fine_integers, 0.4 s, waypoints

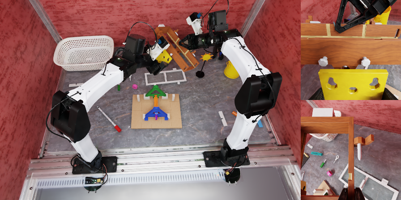R 489 -131 260, 50 67 -54, 54 -73 -41, 7. L 404 -28 252, 50 -71 -49, -86 -48 -18, 72. Camera -133 34 831, 49 0 -87, -5 -100 -2
48903,-13137,26004,-22602,-4799,-9472,720,40358,-2820,25212,20348,-13337,13257,7151

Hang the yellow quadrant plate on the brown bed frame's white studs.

48911,-13136,26025,-22599,-4801,-9478,0,41091,-3206,27232,19780,-13194,14323,3094
